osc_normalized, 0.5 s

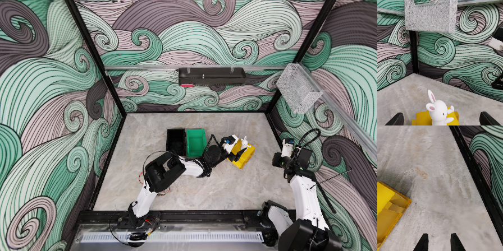R 265 -408 157, 71 -19 -68, -26 -97 -1, 24. L 313 -199 208, 53 -85 6, -85 -53 0, 79. Camera -129 61 880, 64 0 -76, 0 -100 0

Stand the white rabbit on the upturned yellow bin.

[0.000, 0.000, 0.000, 0.000, 0.000, 0.000, 0.49, -0.023, 0.036, 0.003, 0.000, 0.000, 0.000, -0.74]
